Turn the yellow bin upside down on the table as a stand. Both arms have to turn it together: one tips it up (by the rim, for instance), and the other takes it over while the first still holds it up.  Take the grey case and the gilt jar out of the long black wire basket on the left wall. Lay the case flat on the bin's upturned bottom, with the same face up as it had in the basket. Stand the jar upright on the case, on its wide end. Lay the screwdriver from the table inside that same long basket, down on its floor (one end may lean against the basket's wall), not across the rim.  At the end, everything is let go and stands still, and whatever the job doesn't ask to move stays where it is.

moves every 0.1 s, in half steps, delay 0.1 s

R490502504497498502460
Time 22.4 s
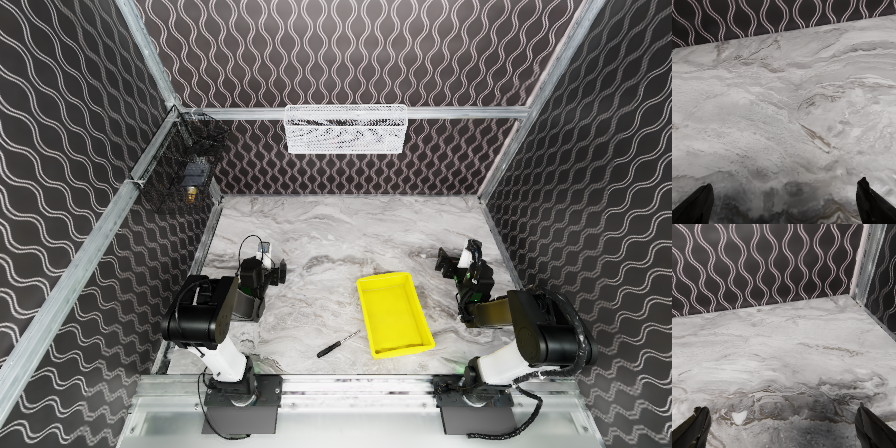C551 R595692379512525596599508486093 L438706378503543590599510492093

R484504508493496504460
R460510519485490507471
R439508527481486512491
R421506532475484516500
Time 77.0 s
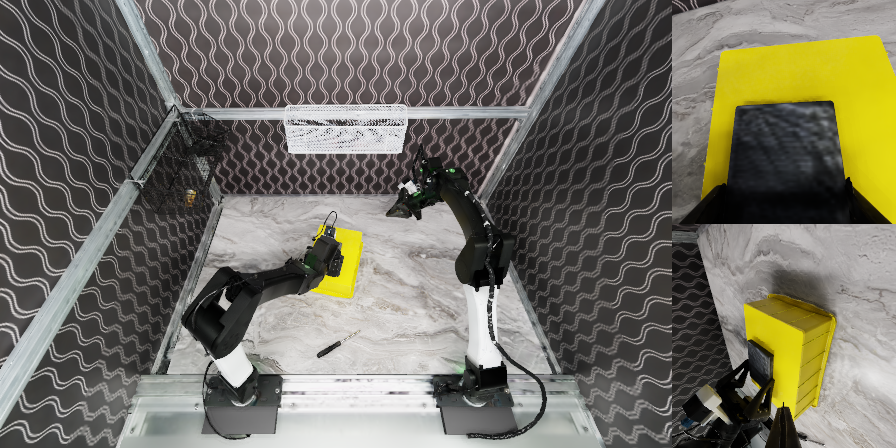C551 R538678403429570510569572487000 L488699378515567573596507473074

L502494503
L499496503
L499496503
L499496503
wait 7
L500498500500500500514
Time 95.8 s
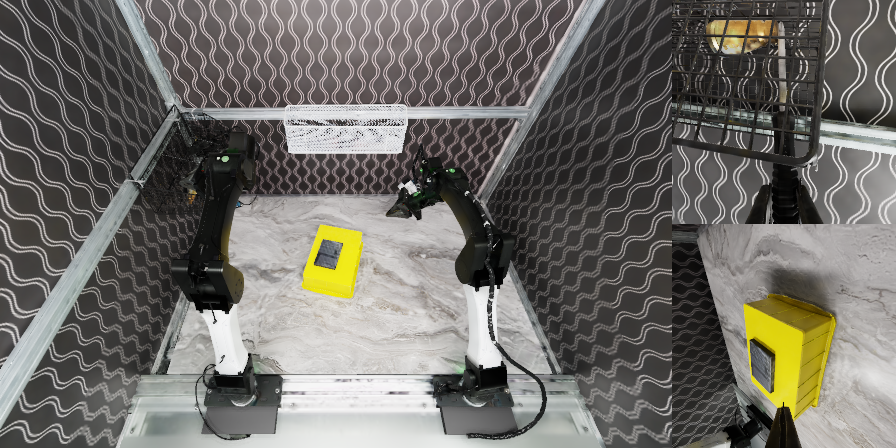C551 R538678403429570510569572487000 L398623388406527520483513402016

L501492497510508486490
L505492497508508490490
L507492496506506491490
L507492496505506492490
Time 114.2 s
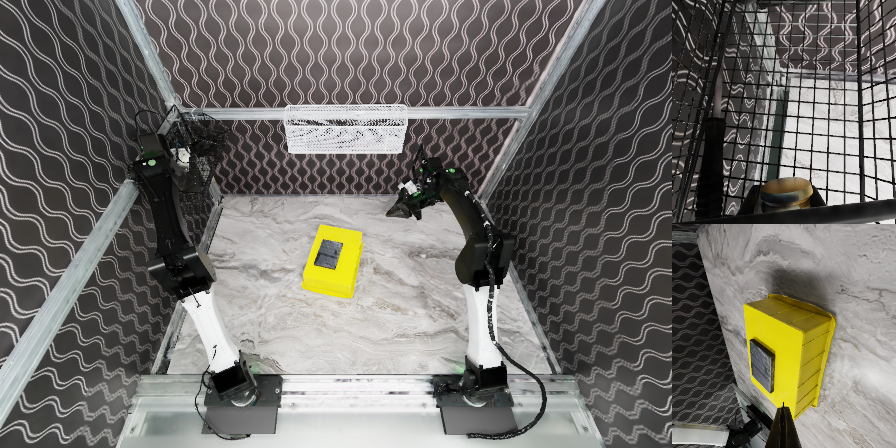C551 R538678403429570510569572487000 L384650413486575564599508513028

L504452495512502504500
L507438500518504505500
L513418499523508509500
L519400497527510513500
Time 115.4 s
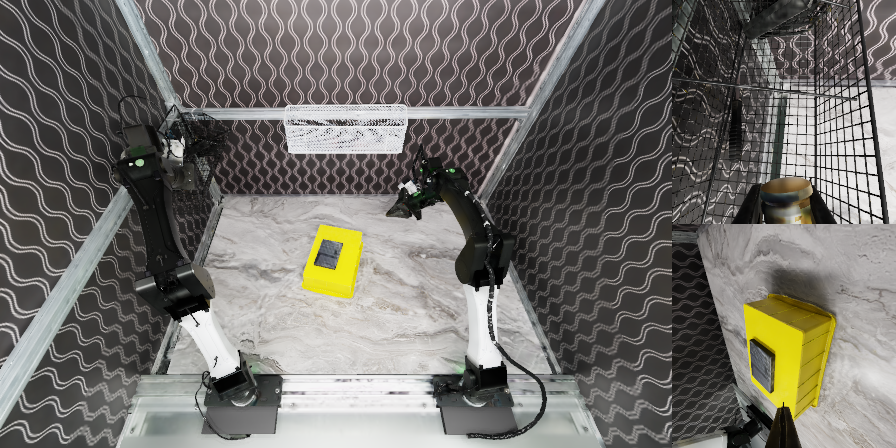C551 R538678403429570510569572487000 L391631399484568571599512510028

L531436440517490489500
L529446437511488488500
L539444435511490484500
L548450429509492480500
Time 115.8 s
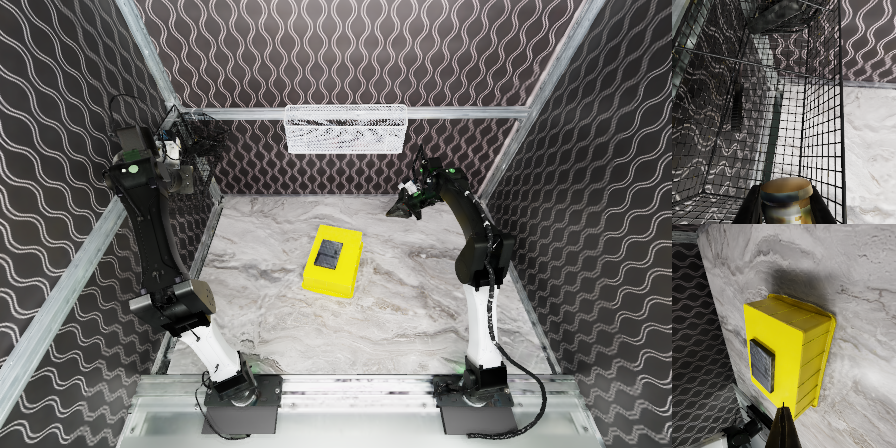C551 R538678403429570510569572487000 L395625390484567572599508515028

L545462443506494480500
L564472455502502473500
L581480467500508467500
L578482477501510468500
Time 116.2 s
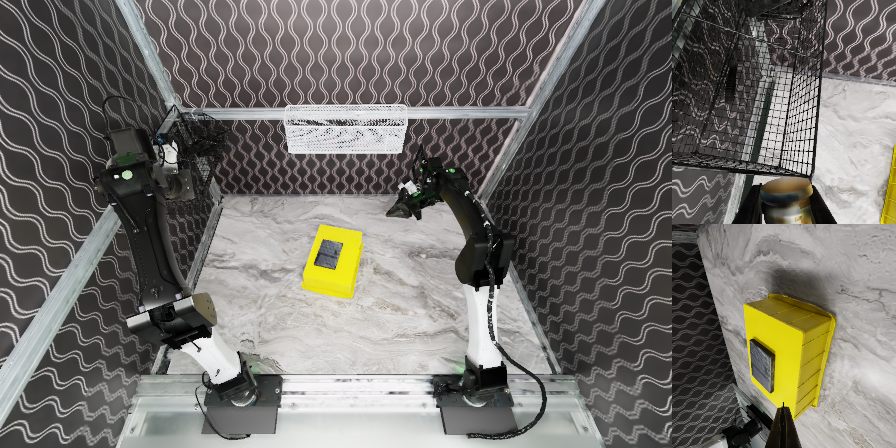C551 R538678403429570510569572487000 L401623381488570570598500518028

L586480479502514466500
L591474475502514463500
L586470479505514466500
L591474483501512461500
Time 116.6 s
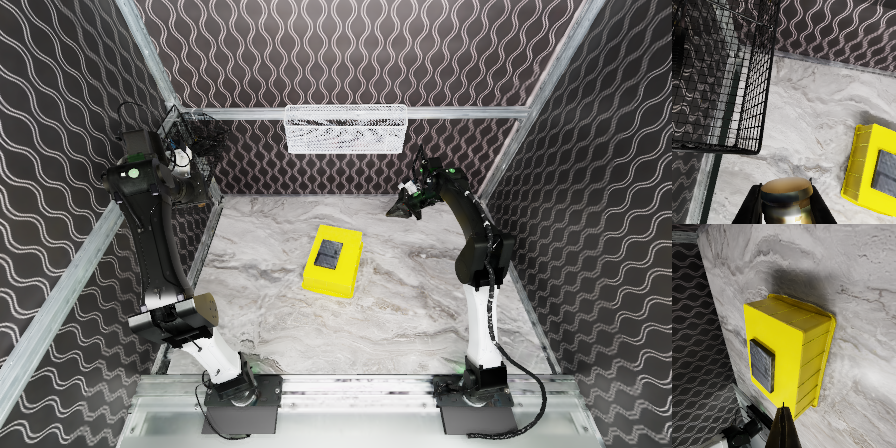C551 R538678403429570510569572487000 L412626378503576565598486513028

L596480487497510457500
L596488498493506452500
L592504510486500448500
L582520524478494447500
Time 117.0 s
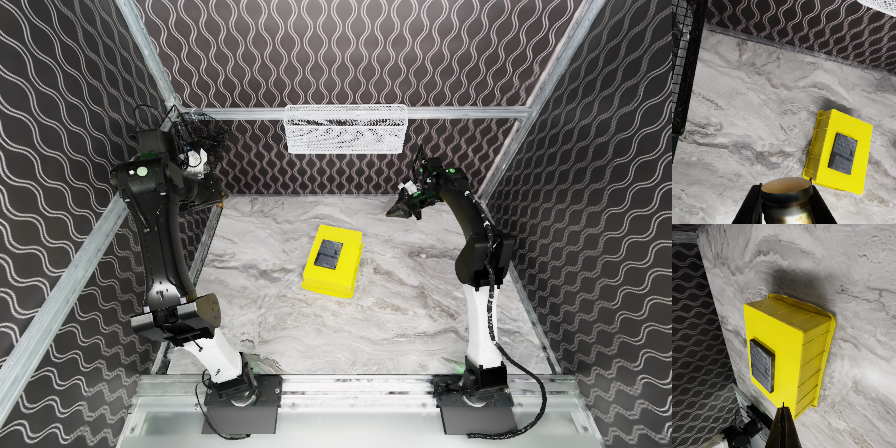C551 R538678403429570510569572487000 L425626376519577561595469509028

L579528531473490446500
L578526529472488449500
L579522523472486449500
L578520519472486452500
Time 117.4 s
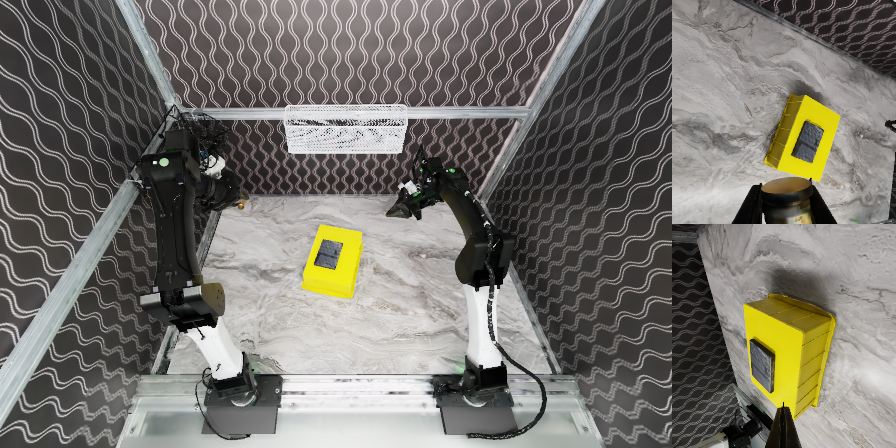C551 R538678403429570510569572487000 L436634380534580549585452520028

L578524519470484453500
L576532518466484453500
L576538518462484455500
L575542521460484456500
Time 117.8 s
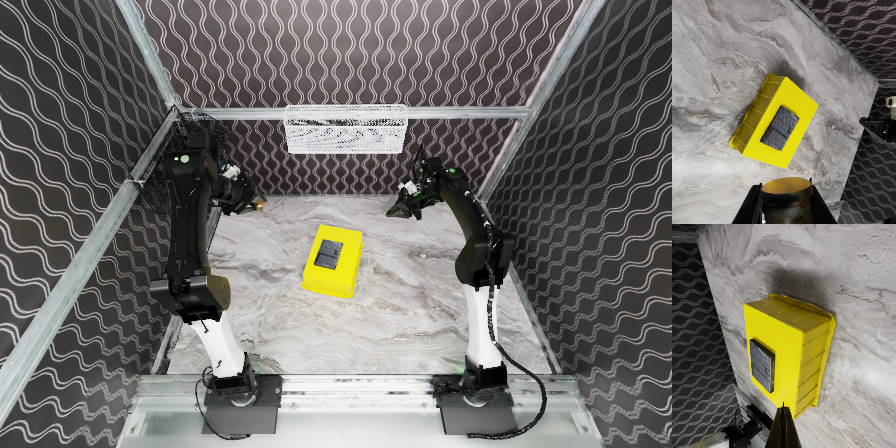C551 R538678403429570510569572487000 L446640381546580538573441535028

L576544518459484457500
L575544517458482460500
L573544518459482462500
L573544518459482465500
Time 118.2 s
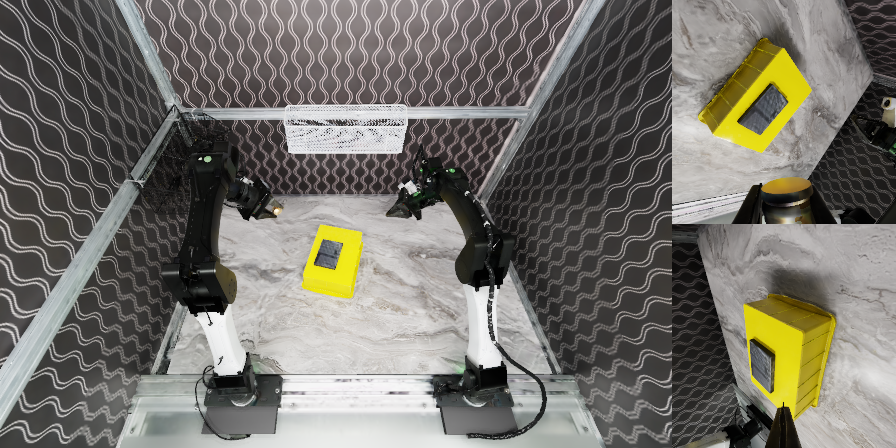C551 R538678403429570510569572487000 L457649382557579524561441553028

L572548516457482466500
L571550514455482467500
L570552513454482468500
L569550511452480469500
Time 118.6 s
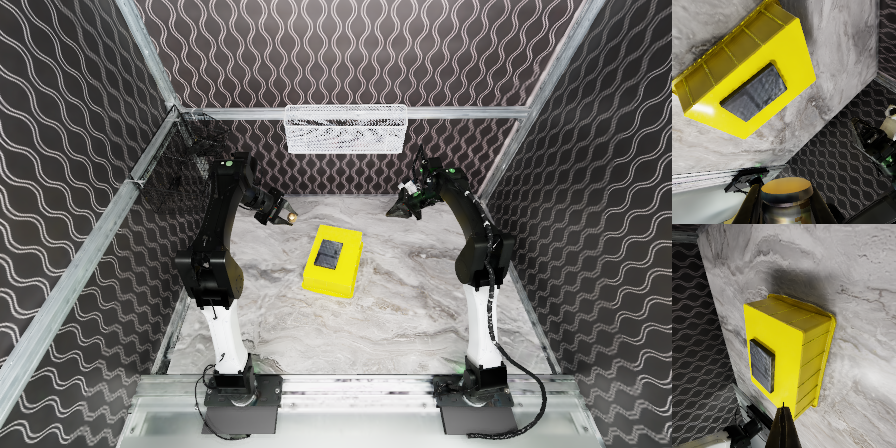C551 R538678403429570510569572487000 L466659383564576510549448570028

L567550509451480472500
L568550507448482474500
L569550504447482477500
L569552501446482478500
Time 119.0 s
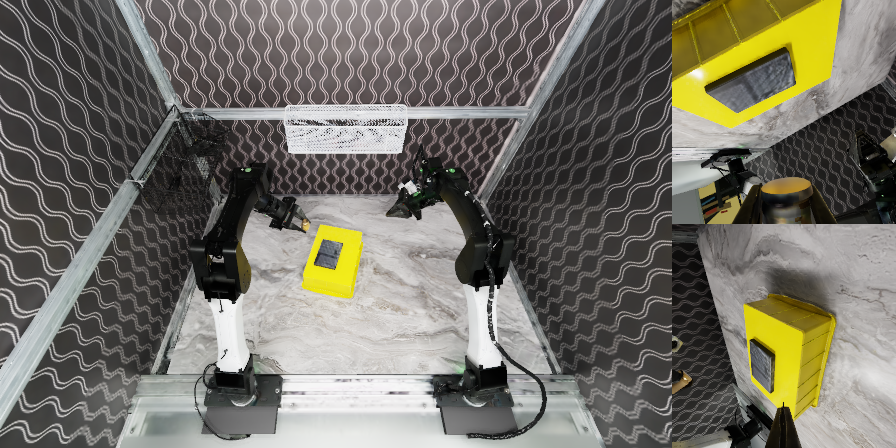C551 R538678403429570510569572487000 L475669383570571498539463584028

L567550498444482479500
L563546495448482481500
L553540495452484483500
L546530494458484486500
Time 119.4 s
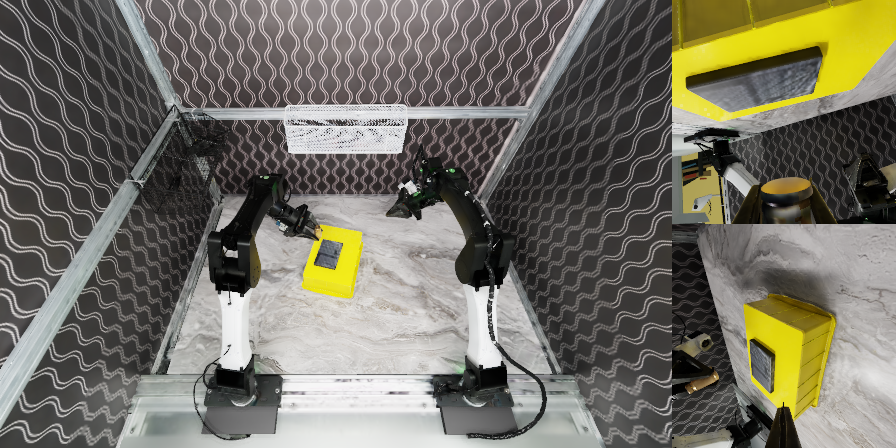C551 R538678403429570510569572487000 L484679382575565487532483593028

L537524498467486485500
L529520498474490488500
L524518501478492488500
L523516502479492490500
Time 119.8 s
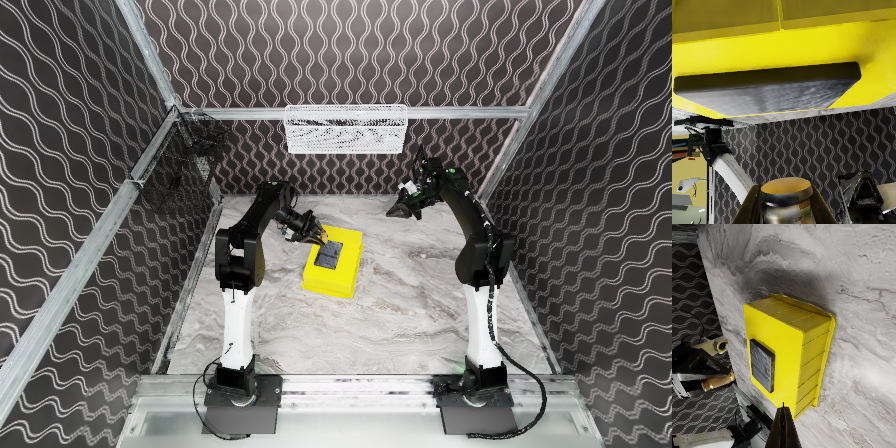C551 R538678403429570510569572487000 L487683381577562482527494596028

L522514500482494490500
L519510500485494491500
L518510498487496491500
L515512498487496491500
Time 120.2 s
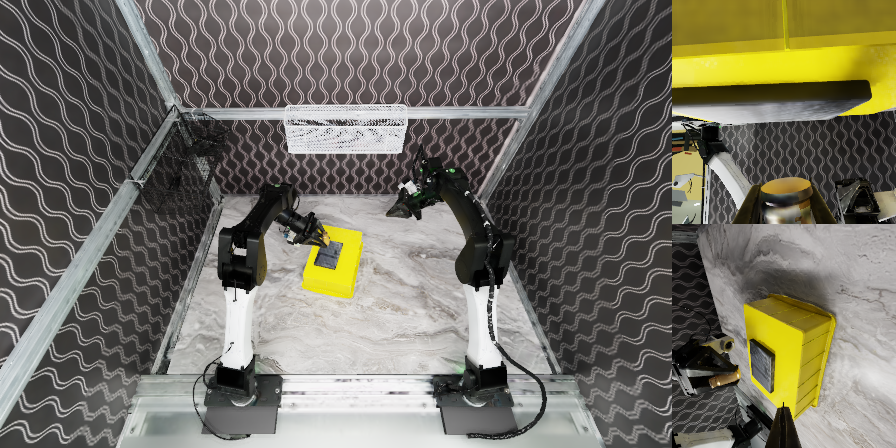C551 R538678403429570510569572487000 L489686382577560481526498597028

L514512500487496491500
L514508500487496491500
L514504500489496490500
L513500499489496490500
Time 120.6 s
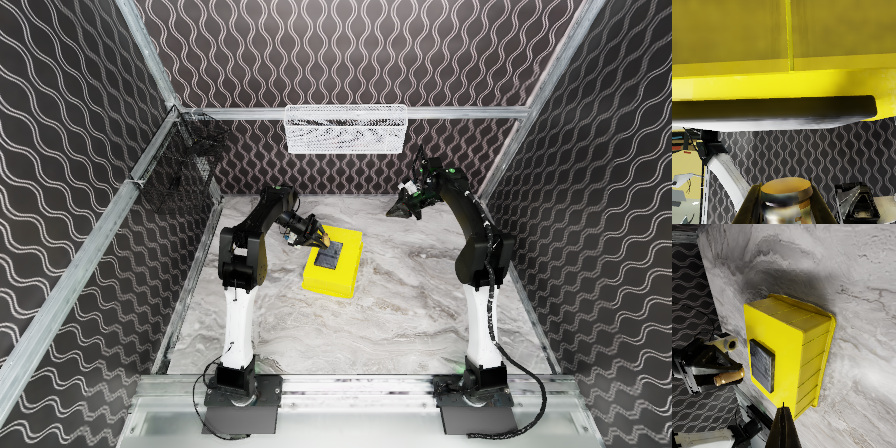C551 R538678403429570510569572487000 L489688382577560480526499597028

L513498499490496492500
L512496500490496492500
L512494500490496492500
L512496500491498494500
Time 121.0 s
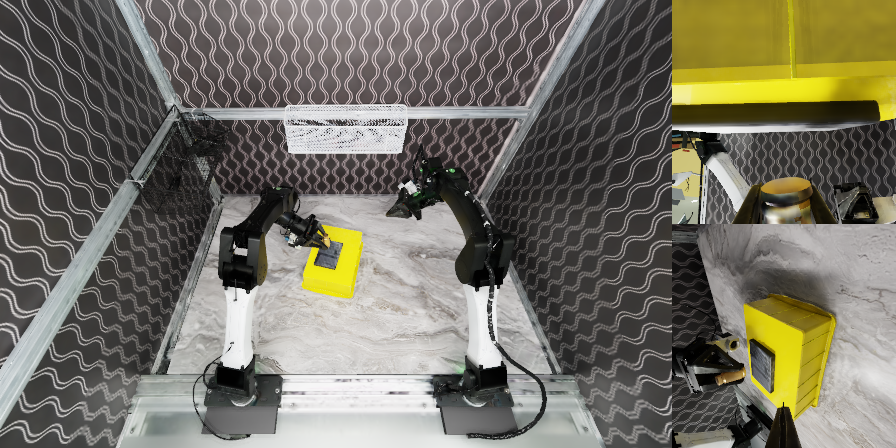C551 R538678403429570510569572487000 L489688381578559480525499597028

L509498499492498495500
L504496500
L500492500
L498492501
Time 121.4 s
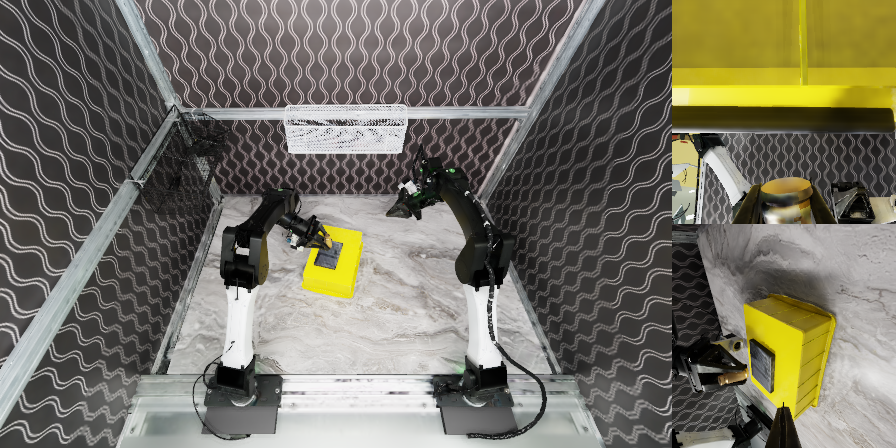C551 R538678403429570510569572487000 L491689381580556479524503597028

L498494501
hold
hold
hold
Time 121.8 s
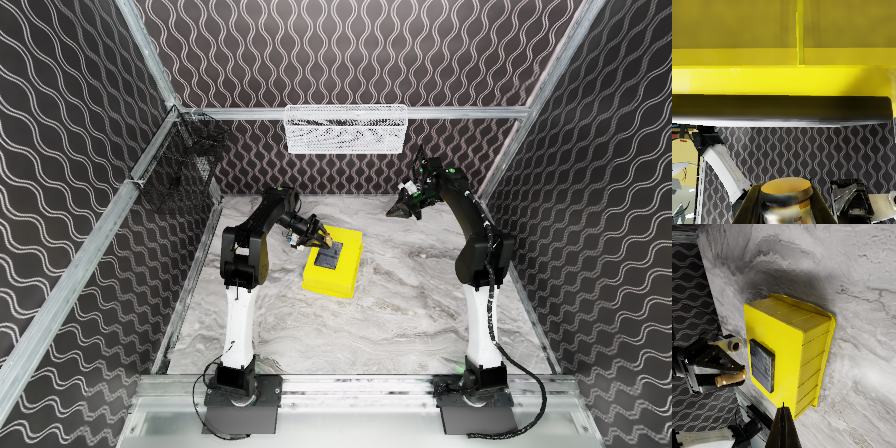C551 R538678403429570510569572487000 L491688381580556479524503597028

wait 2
L499508498504500500500
L501512497506500498500
L503524493511500498500
L506520494514500496500
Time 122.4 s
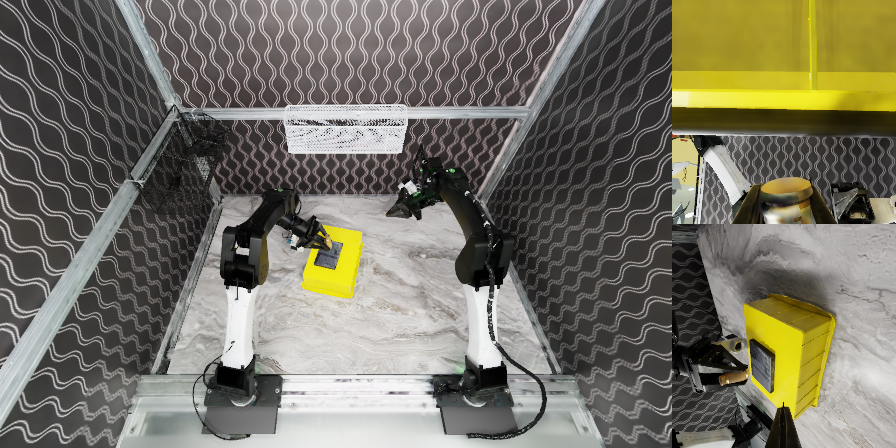C551 R538678403429570510569572487000 L491690381580556478524504597028

L505508497518500495500
L509492504522502493500
L508486505523502495500
L508490505518502495500
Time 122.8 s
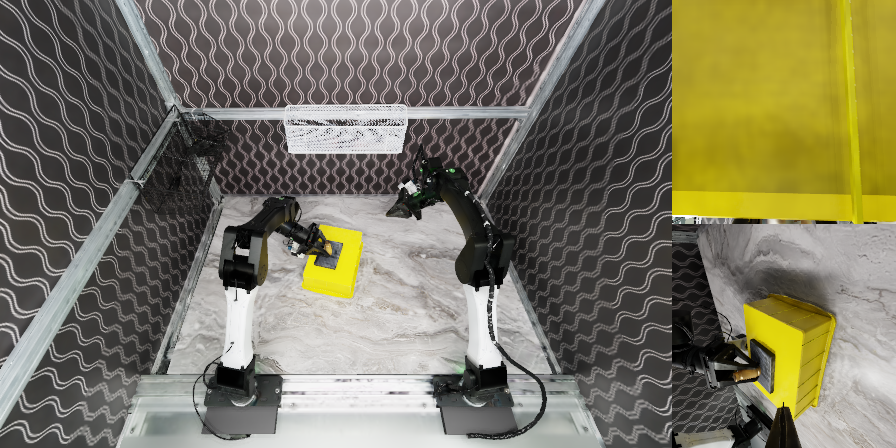C551 R538678403429570510569572487000 L491696379581555479523503597028

L506494501515502498500
L506500501514502500500
L504502500513502501500
L502504499511502502500
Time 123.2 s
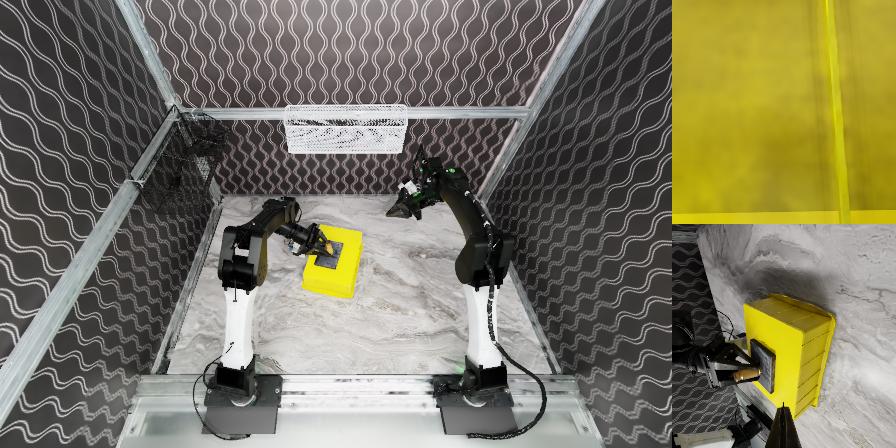C551 R538678403429570510569572487000 L491696379582553481523499597028

L502504499509502504500
L502504499509502506500
L499504498509502506500
L499504498509502506500
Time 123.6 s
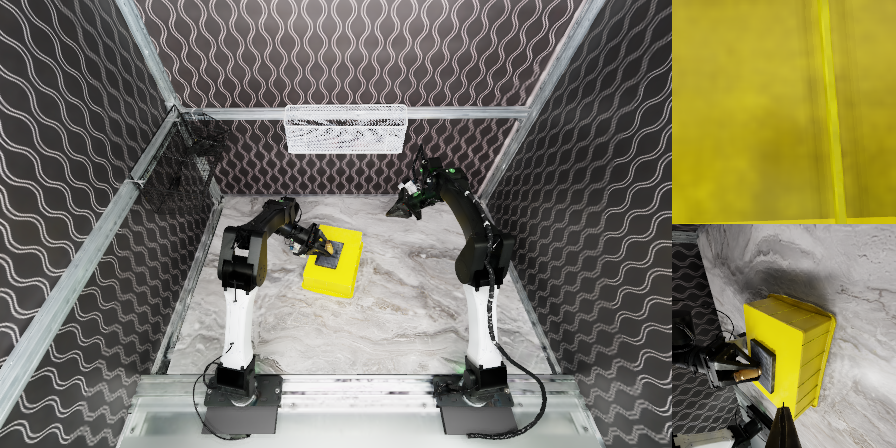C551 R538678403429570510569572487000 L492696380583553481523498597028

L499504498509502506500
L499504498508502505500
L499504498506502506500
hold
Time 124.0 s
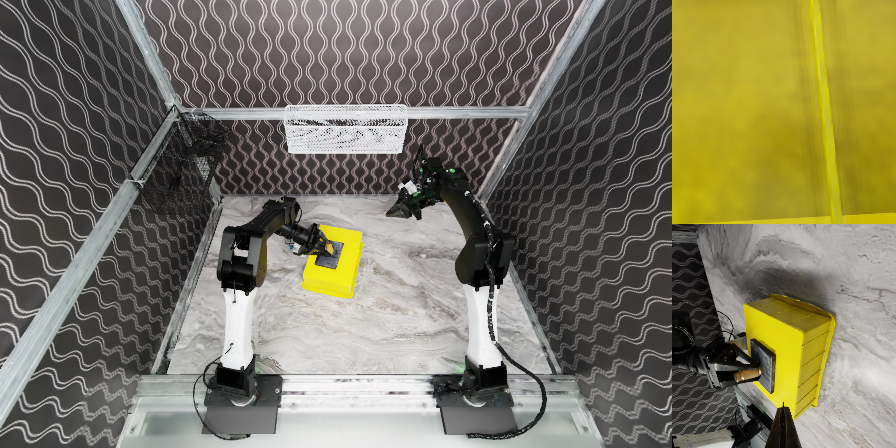C551 R538678403429570510569572487000 L492696380582554482524496597028

hold
hold
hold
hold
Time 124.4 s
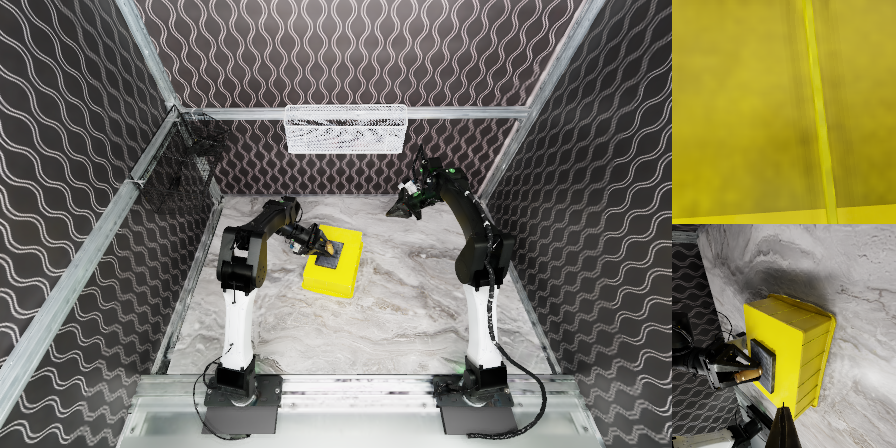C551 R538678403429570510569572487000 L492696379582555483524494597028

L499500498498500501532
L499498498498500501532
L496490500499498498519
L489486502
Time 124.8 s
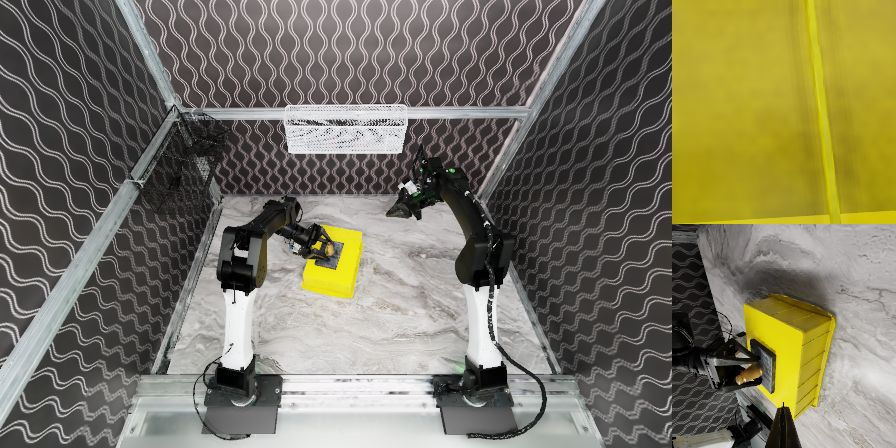C551 R538678403429570510569572487000 L492697379581556483524495597058

L474472504499496498500
L462460507499494498500
L451444512501492497500
L447428517504490495500
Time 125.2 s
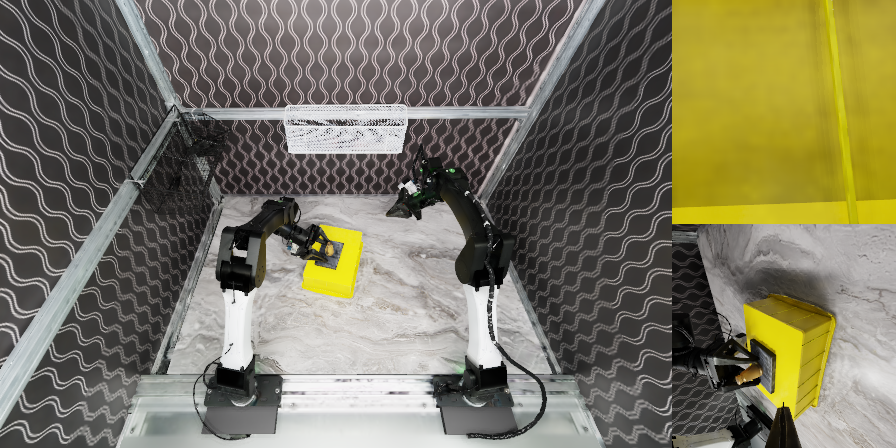C551 R538678403429570510569572487000 L489697379580557482523498597059

L453404516506490494500
L460388511505492492500
L468374509505492492500
L472370504502492492500
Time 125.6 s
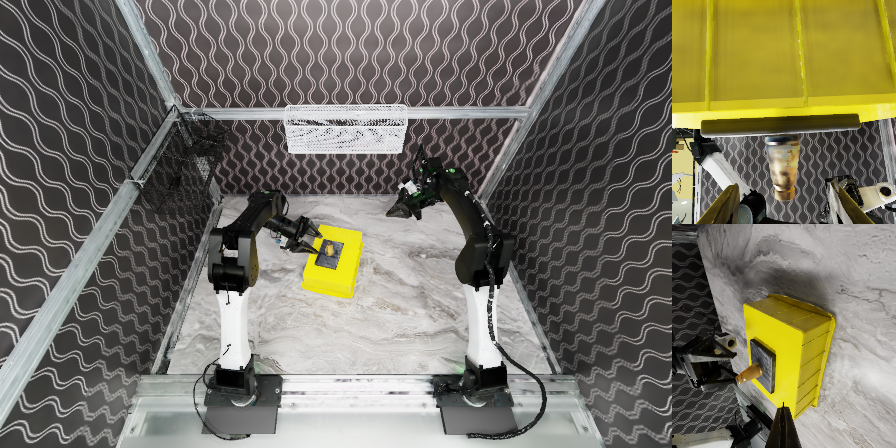C551 R538678403429570510569572487000 L481687382581558487519496598059

L479388497498492494500
L483408492496494493500
L489438490496496493500
L492458491496496493500
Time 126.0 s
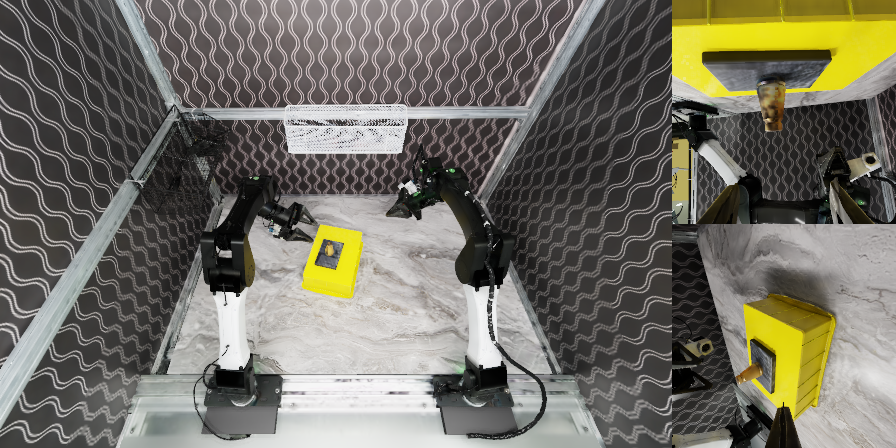C551 R538678403429570510569572487000 L479674383581558490516494599059

L494470494497496492500
L496472498500496493500
L496472500500496493500
L496472500500496493500
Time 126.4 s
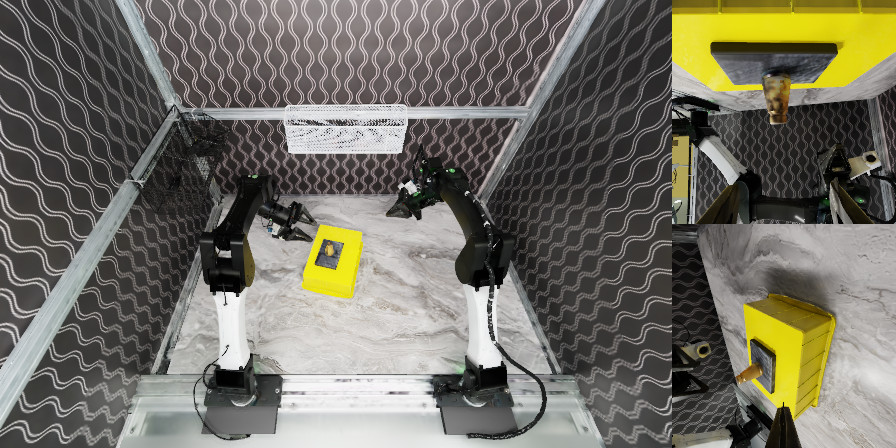C551 R538678403429570510569572487000 L478673383581558489516496599059

L497472499500498493500
L501474502503498493500
L503478501503500493500
L504488500
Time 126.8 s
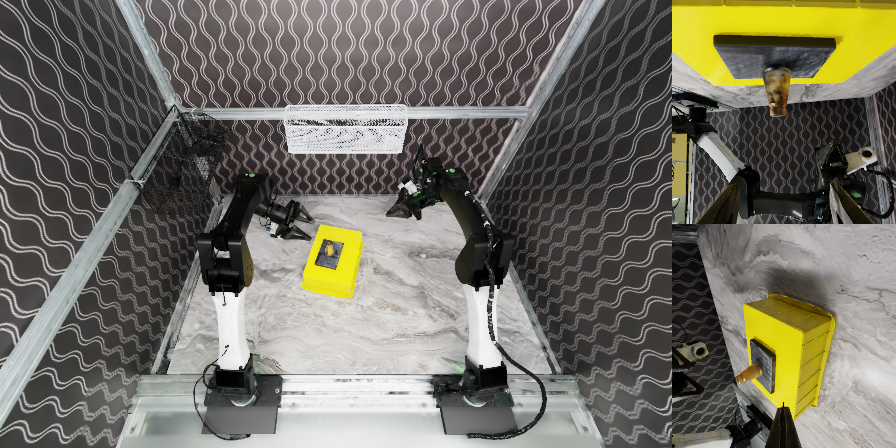C551 R538678403429570510569572487000 L477670383582557490514496599059

L503496501
hold
L501504502
L499504503
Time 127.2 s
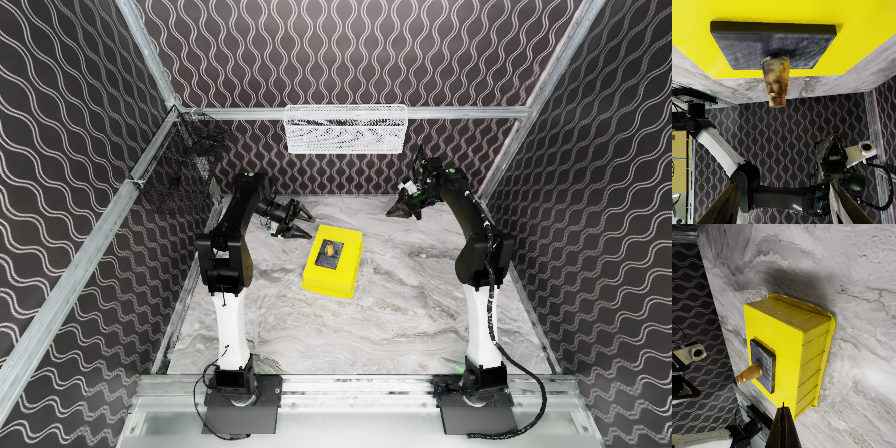C551 R538678403429570510569572487000 L478669382583555491514496599059

L499504503
L499504503
L498508501
L500508500
L500508500
L500508500
L500508500
L500508500
L500508500
L500508500
L500508500
L500508500
L498506501
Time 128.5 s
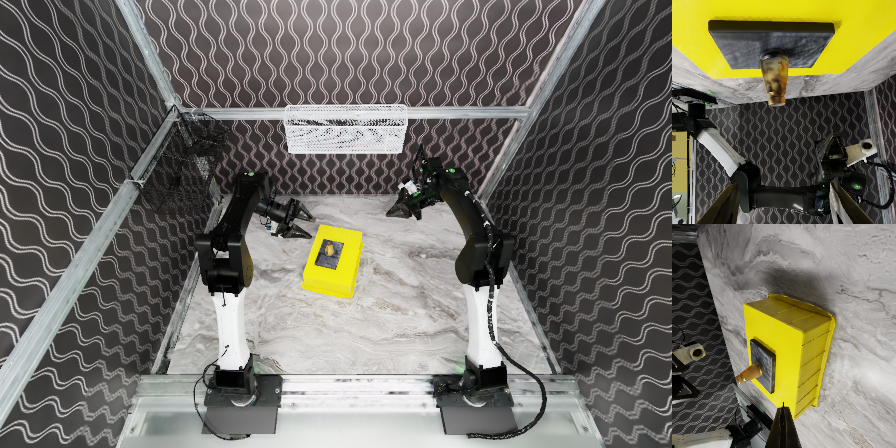C551 R538678403429570510569572487000 L478669382583555491514495599059

L499504503
L499504503
L499504503
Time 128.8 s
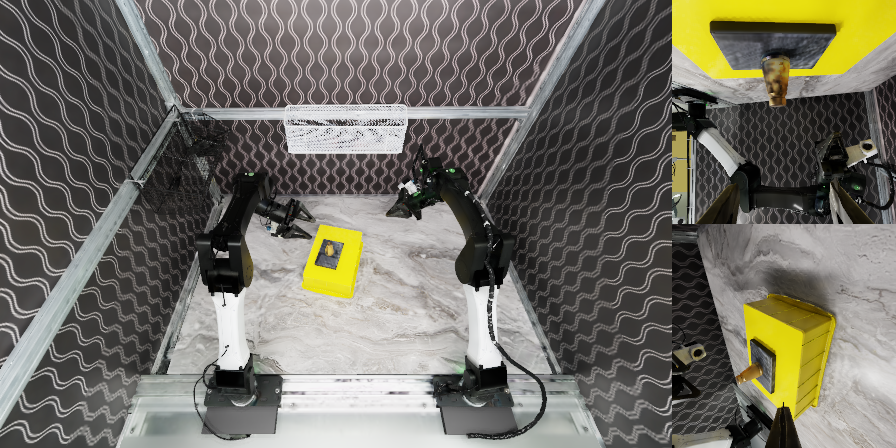C551 R538678403429570510569572487000 L478669382583555491514495599059

done
